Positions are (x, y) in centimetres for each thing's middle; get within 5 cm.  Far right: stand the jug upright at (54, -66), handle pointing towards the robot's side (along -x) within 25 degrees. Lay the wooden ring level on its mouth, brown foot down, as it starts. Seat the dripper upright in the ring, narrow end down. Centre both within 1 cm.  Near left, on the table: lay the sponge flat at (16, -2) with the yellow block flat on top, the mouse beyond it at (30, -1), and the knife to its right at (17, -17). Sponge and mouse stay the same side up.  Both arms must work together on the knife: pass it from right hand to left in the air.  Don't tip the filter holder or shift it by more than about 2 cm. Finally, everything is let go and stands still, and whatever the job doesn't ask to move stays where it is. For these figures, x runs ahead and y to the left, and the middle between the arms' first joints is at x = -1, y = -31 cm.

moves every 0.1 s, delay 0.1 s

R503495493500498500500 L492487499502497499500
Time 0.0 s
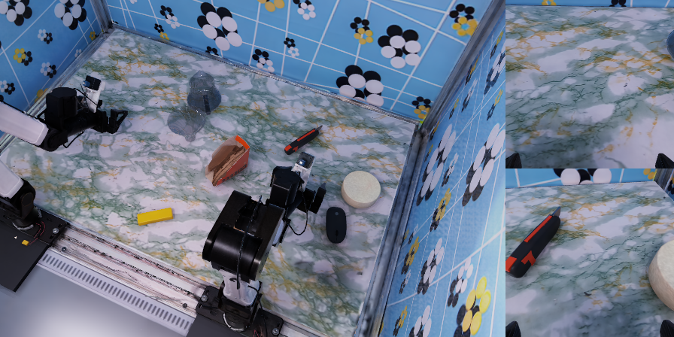C558 R539735389547543577586498448093 L399735450542548577589498454093

R506490487499496501500 L485474499504495499500
R507488486499496500500 L485470499504495498500
R506492481496493502500 L474471498502491500500
R505504474491489504500 L465481495497488502500
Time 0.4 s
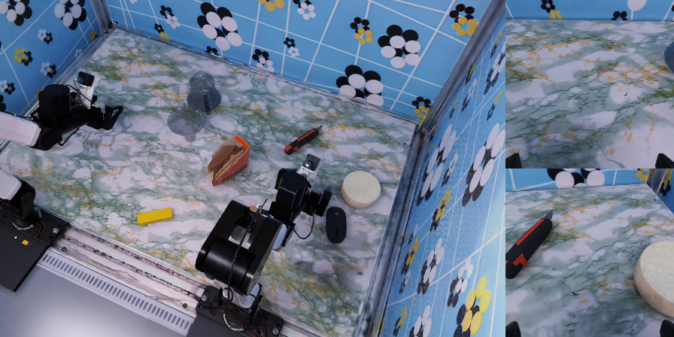C558 R542732385547543577586499448093 L396728450540544580590498456093

R503508475490490504500 L468489495495489503500
R500510475489488505500 L465490493494488503500
R498511475488486506500 L462492492492487504500
R499508478490487506500 L465489494493488503500
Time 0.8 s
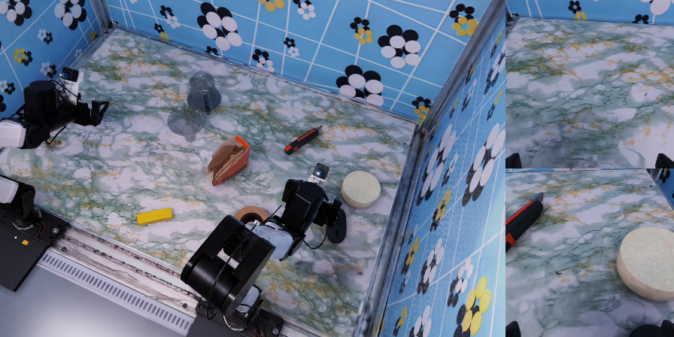C558 R546734376541552575588498453093 L386724448530547583594499466093

R501500480492487504495 L463483496494487503500
R500496482493485503495 L462482496493487503500
R502494482493487503500 L462483495493487503500
R501494482493487503500 L461480494493487502500
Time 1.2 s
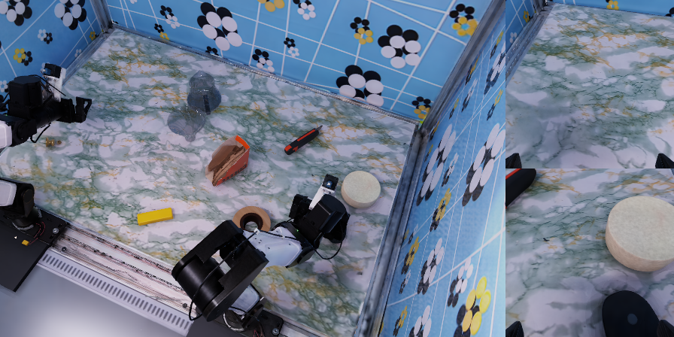C558 R550736367532562572592499460089 L373720446516554583598500481093

R499495482493486503500 L461480492492487502500
R499496479493486503500 L459479492492486502500
R500496478493486504494 L460476491493487502500
R498498478493486504494 L463477490494488502500
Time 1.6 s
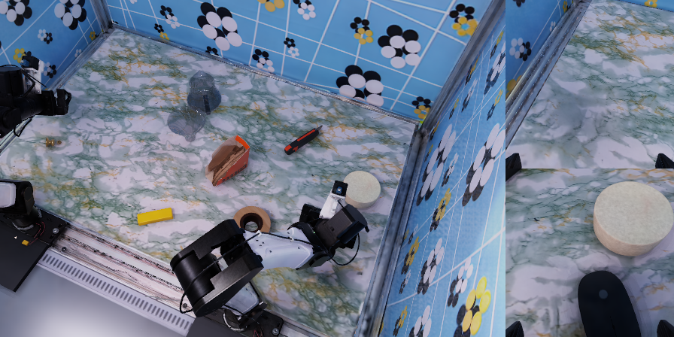C558 R553735360526567569594498467087 L362715445504560580600501494093

R497500480493487505500 L467478490495490502500
R492501486495488505500 L478482492496494502500
R493502488495488505500 L482484494497496502500
R495502488495488505500 L485484495498497502500
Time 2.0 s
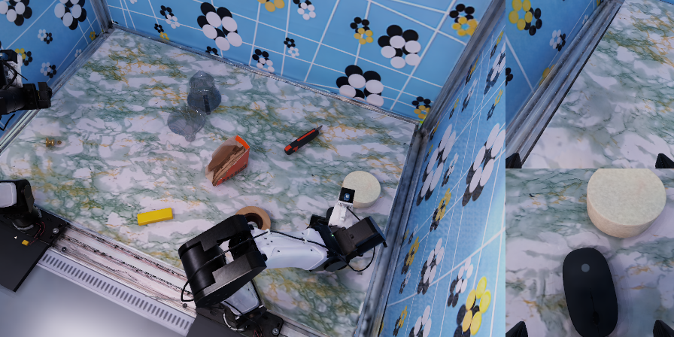C558 R555735354519573566597497475083 L351711443494564576600501507093

R498502487494489505500 L485483496499496502500
R497501490496490504500 L489484498
R494502496498492504500 L494486499
R493504501500495504500 L497488500
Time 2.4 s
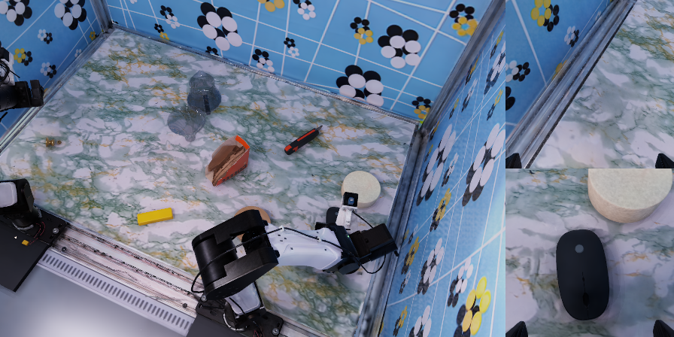C558 R557736350514577562598497482083 L347709442490566574599502511093

R494505505501496504500 L499488501
R496505507501497503500 L499487502
R498505508502498502500 L499487503503501501500
R498503507502498502500 L500488503503501501500
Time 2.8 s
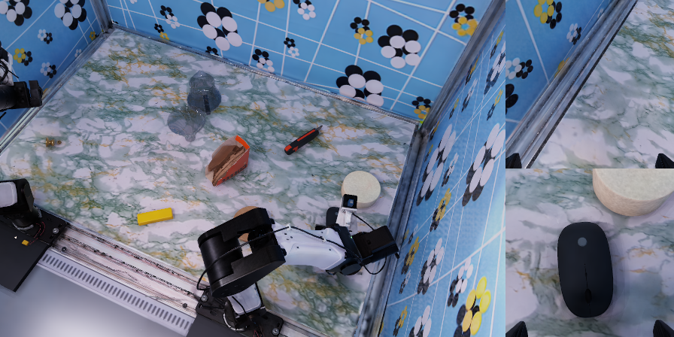C558 R557738350511578561599499484083 L347708441489567574599503512093

R497502505502498502500 L501493502
R495502504501499503500 L501497500
R494501503501499503500
R493501503501499503500
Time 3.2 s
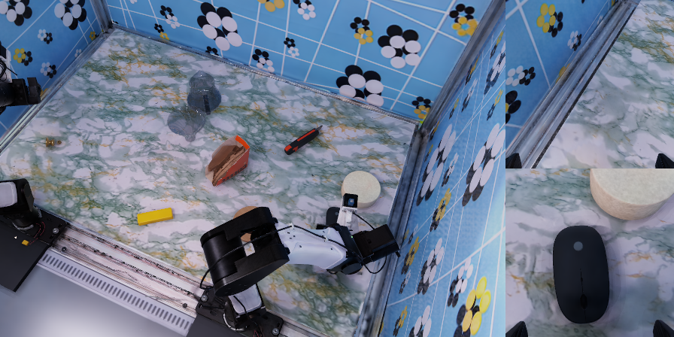C558 R558738351512578562599497484083 L347706442489566575599504511093

R493501502501499504500
R493501502501499504500
R494501502501499504500
R495501501501499503500
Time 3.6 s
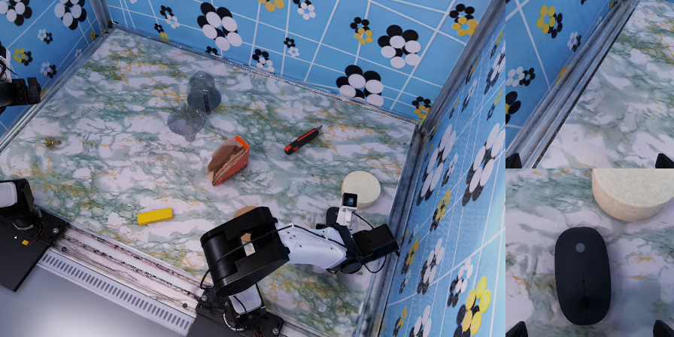C558 R557738351511578562599498485083 L347706442490565575599504511093

R496500501
R498500501
hold
hold
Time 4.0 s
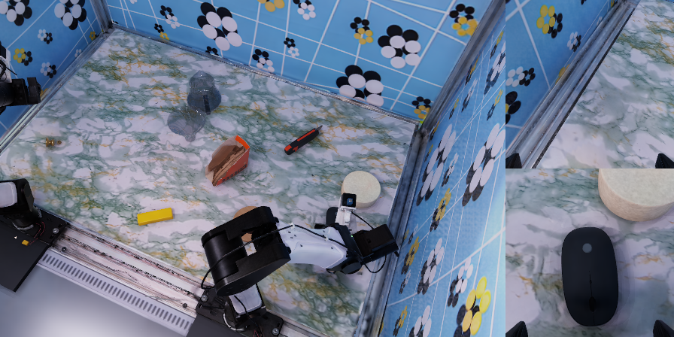C558 R556739351509577563599500486083 L347706442490565575599504511093

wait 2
R502504505500497500500
R503508510500493500500
R505511514500491499500
R509508516501491496500
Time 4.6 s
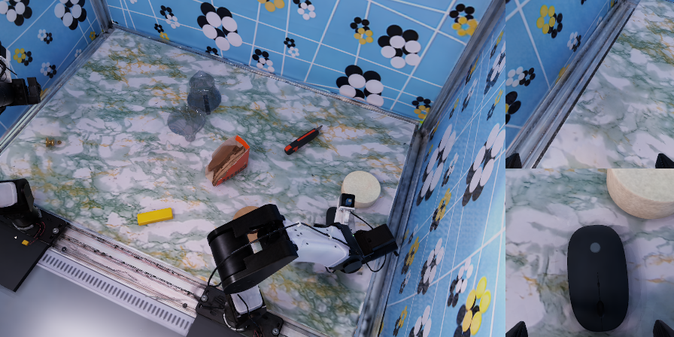C558 R555742353504578562599504488083 L347706442490565575599504511093

R511506517502493494500
R512506517502495494500
R512502513502497494500
R512502512502499494500
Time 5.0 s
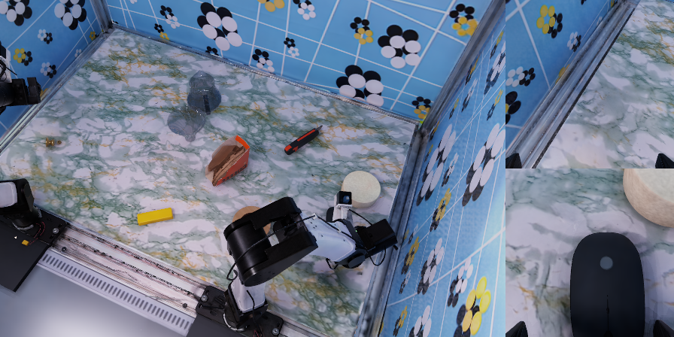C558 R554747357498579562600506495083 L347706442490565575599504511093

R512501512502500494500
R511503512502500495500
R510504508501500496500
R509504506500501496500
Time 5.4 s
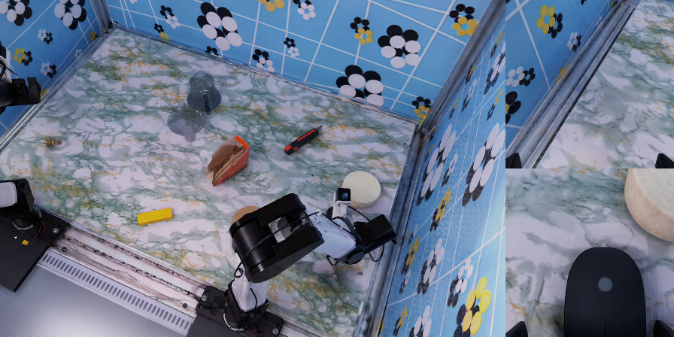C558 R556748360499578563600504497083 L347706442490565575599504511093

R509504506500501496500
R508505507500501496500
R508507506500501497500
R507505504499501497500
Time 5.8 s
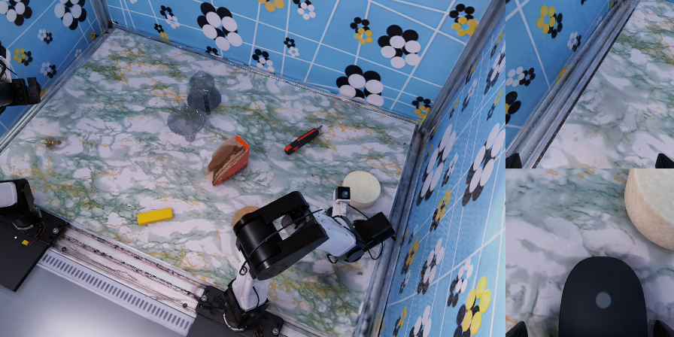C558 R556750362499577564600503497083 L347706442490565575599504511093

R507503501499502497500
R507501500499502496500
R507501499499502496500
R506501499499501496500
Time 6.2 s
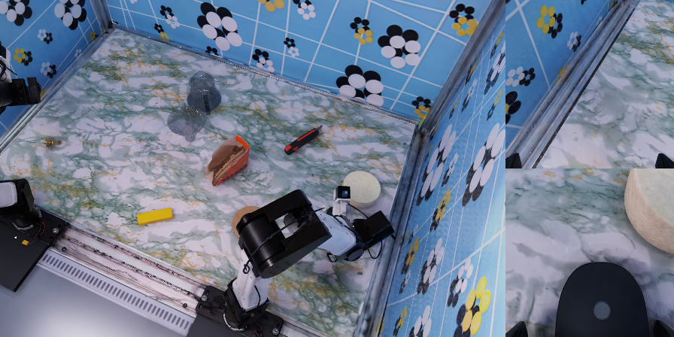C558 R556750363500577564600503497083 L347706442490565575599504511093

R505502498499501497494
R504502498498501498494
R503502498499501498488
R502502498499500499488
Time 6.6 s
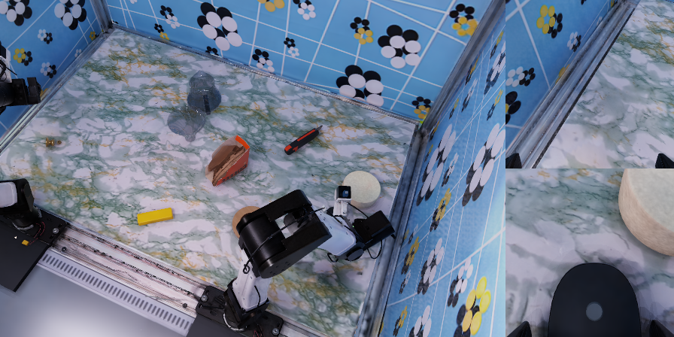C558 R557750363502577564600501496076 L347706442490565575599504511093

R501501499499500499488
R501500500500500500488
R500500500500500500488
R500500500500500500488
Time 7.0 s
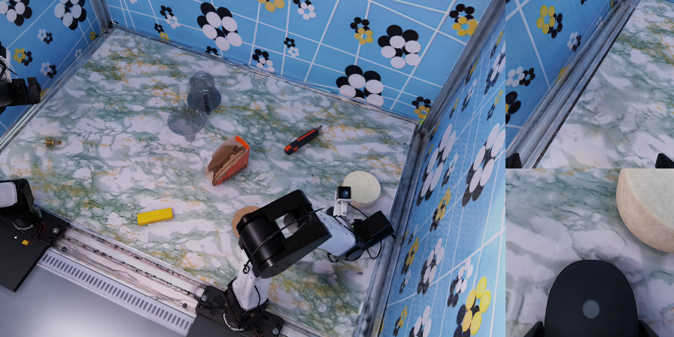C558 R558751363503578563600500496057 L347706442490565575599504511093

R500500500500500500488
R500500500500500500488
R500500500500500500494
R500500500500500500494
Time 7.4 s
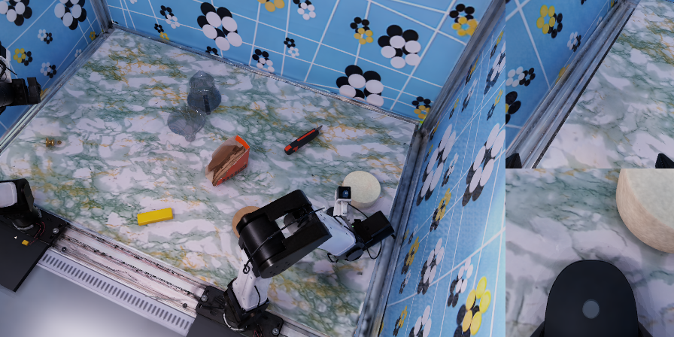C558 R558751363503578563600500496053 L347706442490565575599504511093

R500500500500500500494
R500500500500500500504
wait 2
R500484501501500499500
R501468502502500497500
R492455503503499496500
R486444507504498494500
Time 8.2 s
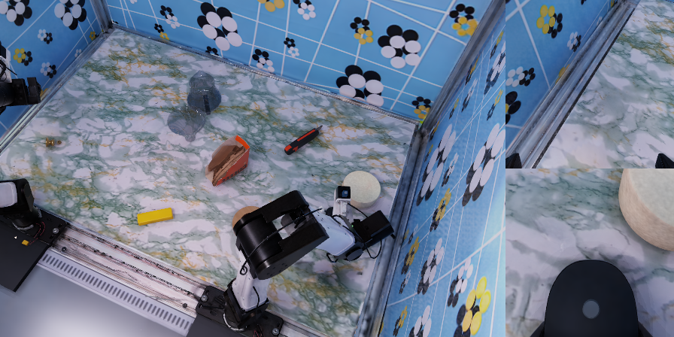C558 R557748362503578563600500496053 L347706442490565575599504511093

R475450509503497496500
R466460508502497499500
R462470506
R459475503499499503500
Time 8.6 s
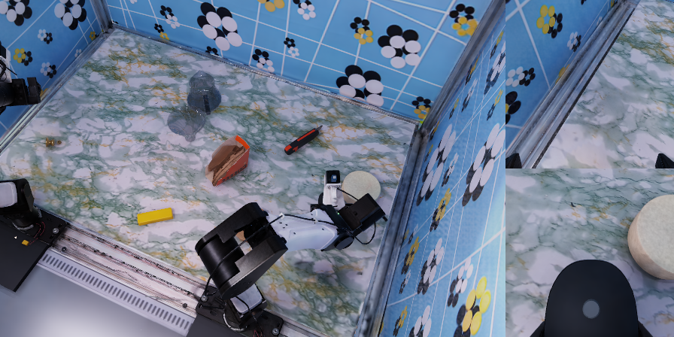C558 R548732366505575566600493501053 L347706442490565575599504511093

R458478502498499504500
R459478501498500504500
R459479501498500505500
R459480501498500505500
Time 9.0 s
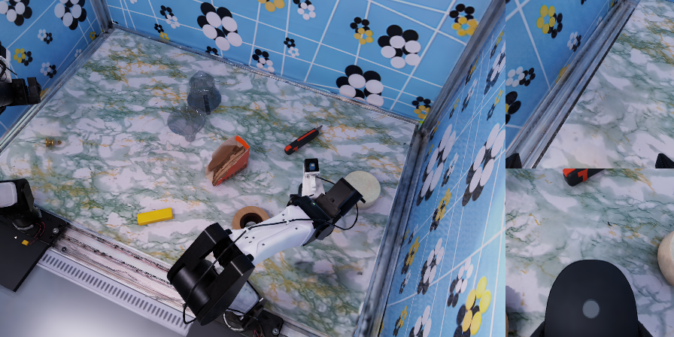C558 R535725369500575566600495506053 L347706442490565575599504511093

R460481502498501505500
R460482504498501504500
R461481506498501503500
R464480507498502502500
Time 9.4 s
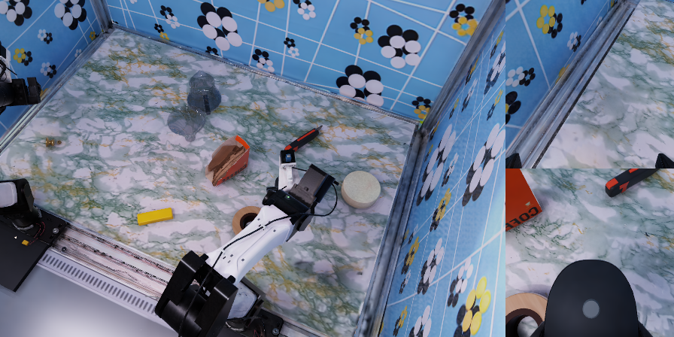C558 R521721370495577564599498510053 L347706442490565575599504511093

R466478509499503501500
R468473512501503500500
R470471514503503499500
R470472515504504499500
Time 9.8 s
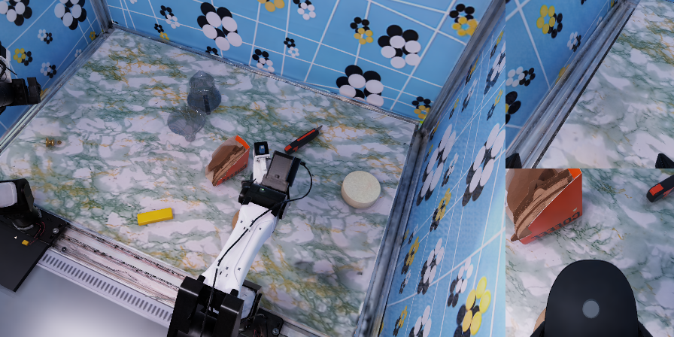C558 R507719373490580559599501515053 L347706442490565575599504511093

R470473517505504499500
R470474518505504500500
R471475521506505500500
R470477523505505500500
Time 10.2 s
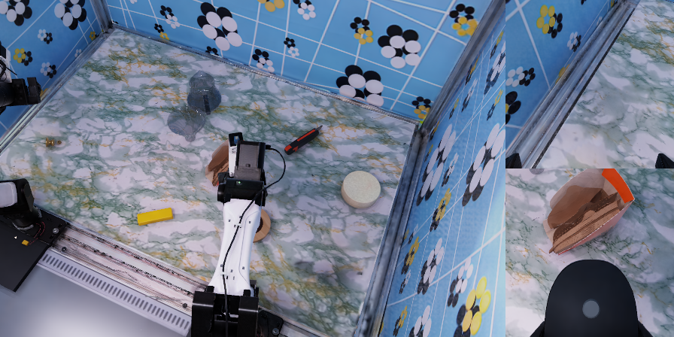C558 R492715376488580558598501519053 L347706442490565575599504511093

R468479525506504500500
R480478523507505500500
R479477525509505500500
R475476528509504501500
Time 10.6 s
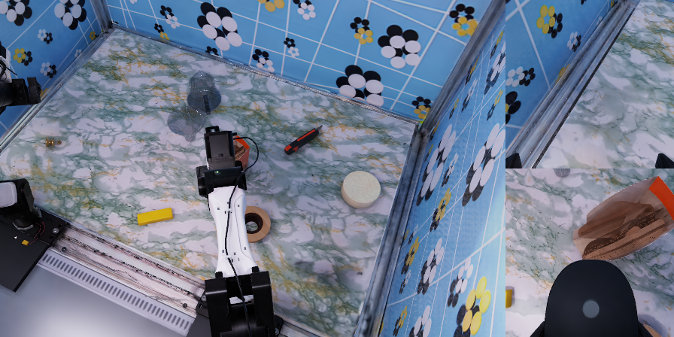C558 R482716379487582555598501521053 L347706442490565575599504511093

R466476532510502501500
R475477528510503502500
R475477528510503502500
R472476529510503502500
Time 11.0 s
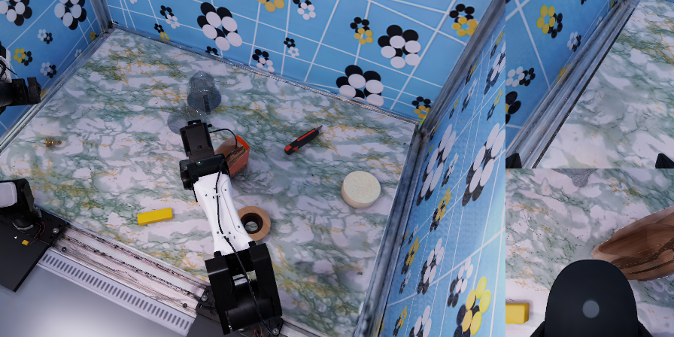C558 R473716383487583554597500523053 L347706442490565575599504511093

R462476533510501502500
R471477528510502503500
R472478528510503503500
R470477529510503503500
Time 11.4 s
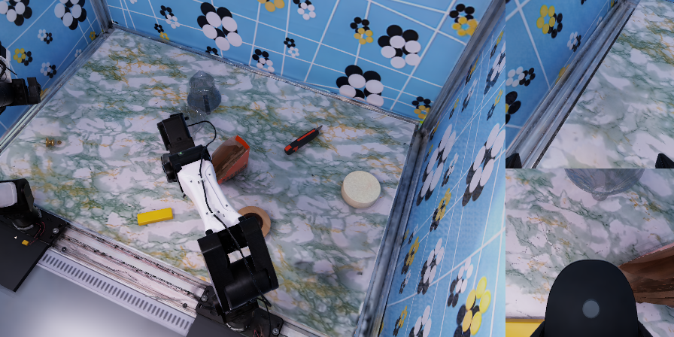C558 R463716388486583554597499525053 L347706442490565575599504511093

R460478532509501503500
R470478528509501504500
R472480528509502504500
R470482529509502503500
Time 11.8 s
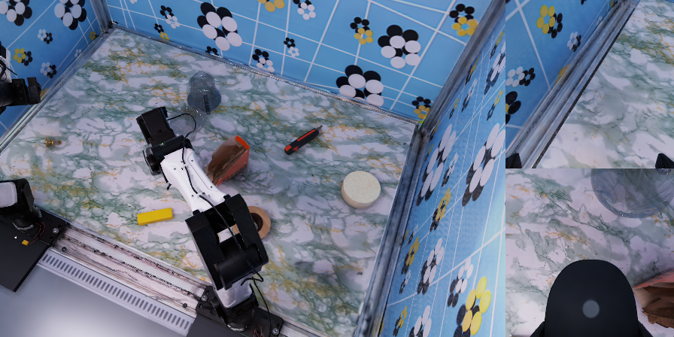C558 R453716393485583554596499527053 L347706442490565575599504511093

R460483533509500503500
R468483527509500504500
R470485528509501504500
R469485530509501504500
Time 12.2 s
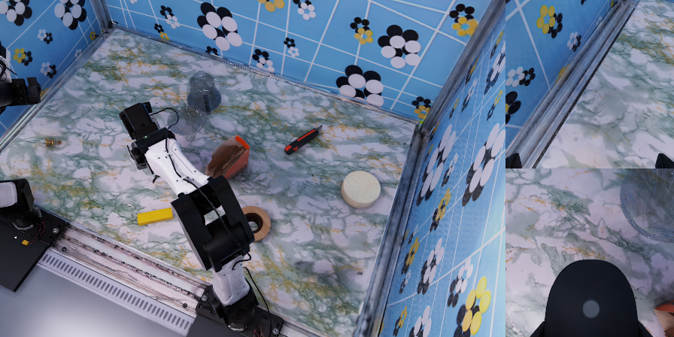C558 R443718398484583554596499530053 L347706442490565575599504511093

R460487535509500504500
R469486528508500504500
R470488528508500504500
R469489530508501504500
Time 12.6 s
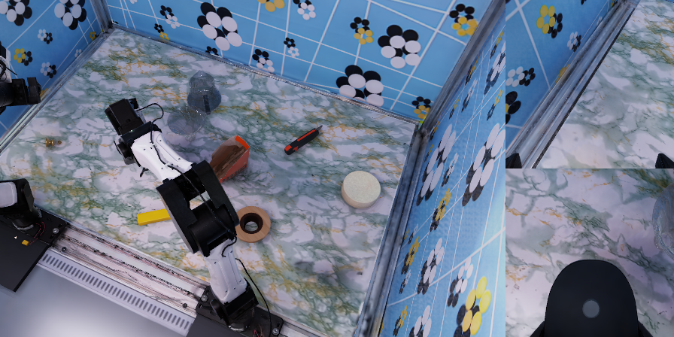C558 R434721404483583554595499532053 L347706442490565575599504511093

R462492535508500504500
R470491527508500504500
R472493527508500504500
R471493529508500504500
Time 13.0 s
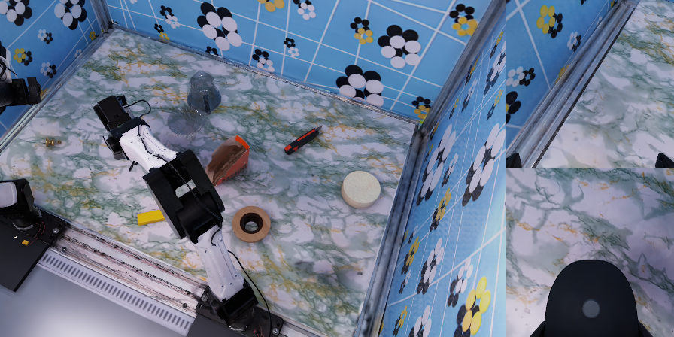C558 R425725410482583553594499534053 L347706442490565575599504511093

R463496536509499505500
R470494528508499504500
R471496527507499504500
R470496529507499504500
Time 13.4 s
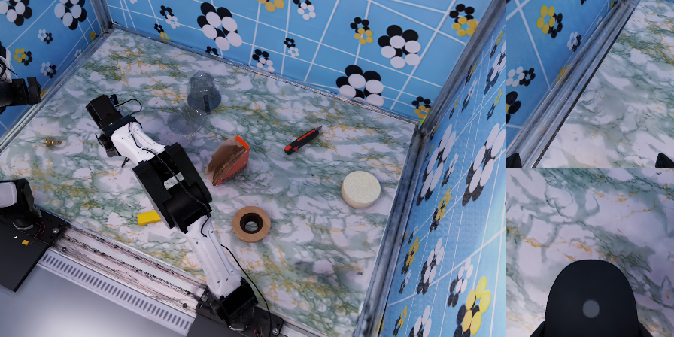C558 R417731416481582553593499536053 L347706442490565575599504511093

R464498534508498504500
R472497525507498503500
R472500524506498503500
R470498527506498504500
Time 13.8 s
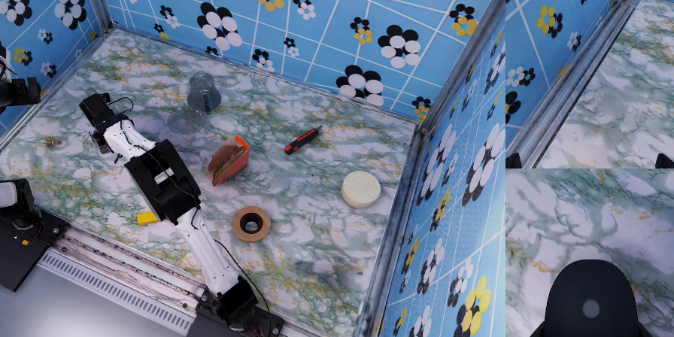C558 R409737422479582554593499537053 L347706442490565575599504511093

R465499531507497504500
R466505528505496503500
R469508523504496501500
R475502518503496501500
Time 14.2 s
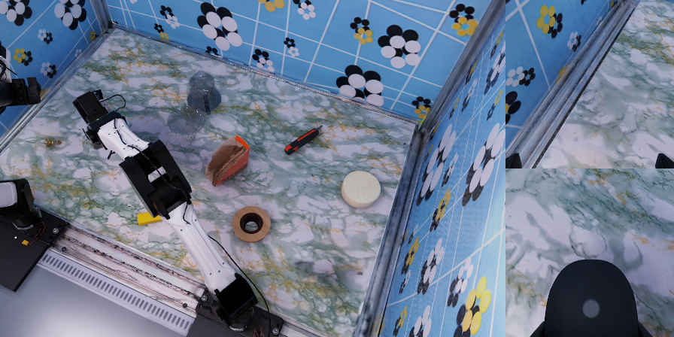C558 R399743431476579556592500539053 L347706442490565575599504511093

R481501513503497501500
R485500511503497501500
R486499511504498501500
R488500509504498501500
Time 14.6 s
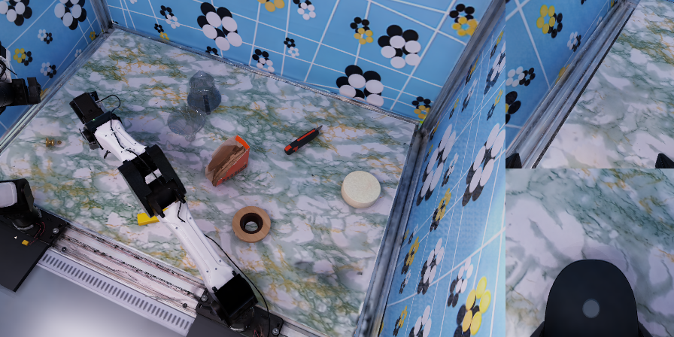C558 R396747434476580555592500540053 L347706442490565575599504511093

R491499506504498501500
R493496505504498502500
R492496506504498502500
R493496506504499502500
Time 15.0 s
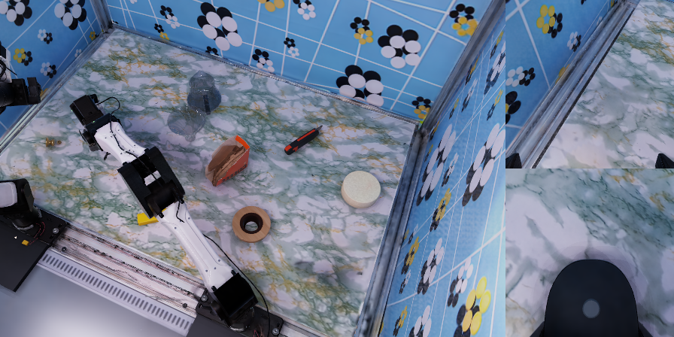C558 R395750435476580555591500540053 L347706442490565575599504511093

R493499506504499502500
R493502505504499502500
R494504505504499502500
R494503504504499501500
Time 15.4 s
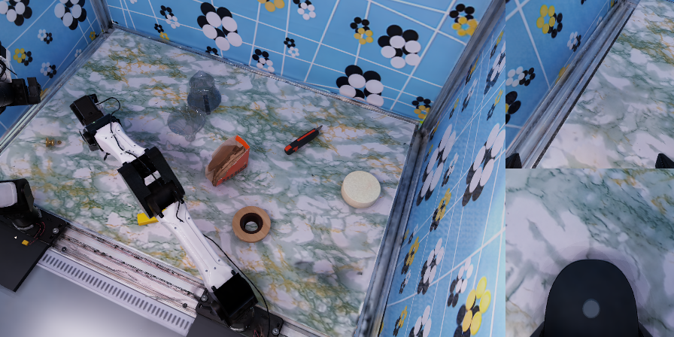C558 R394750435475579556591500541053 L347706442490565575599504511093

R496503503
R497502501
R497502501
R497502501
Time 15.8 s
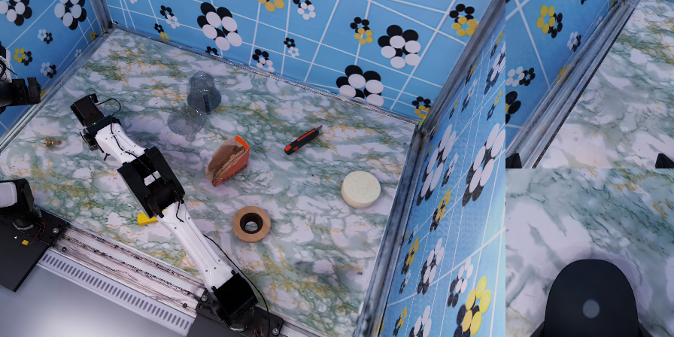C558 R394751436474578557591501541053 L347706442490565575599504511093

R497503501
R498502501
R498502501
R499502501
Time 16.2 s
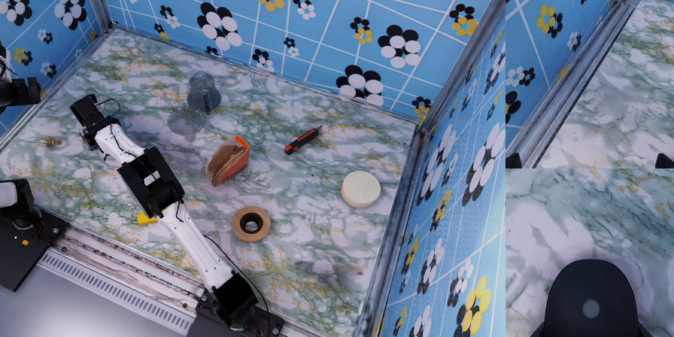C558 R393751436474578557591500541053 L347706442490565575599504511093

R500503501
R500502500
R501502500
R501503500
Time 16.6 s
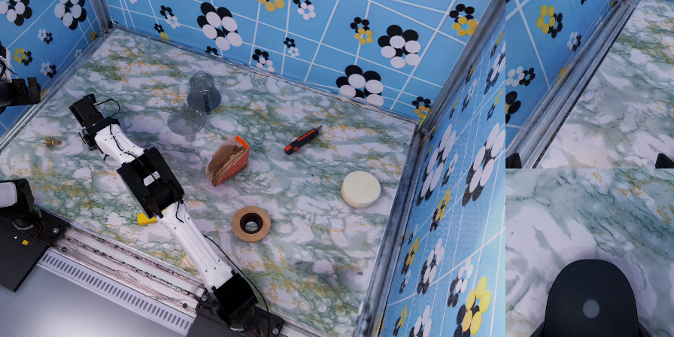C558 R393751436473577558591500542053 L347706442490565575599504511093

R501503500
R501502500
R501503500499500500524
R501503500499500500524
R501500500499500500515
hold
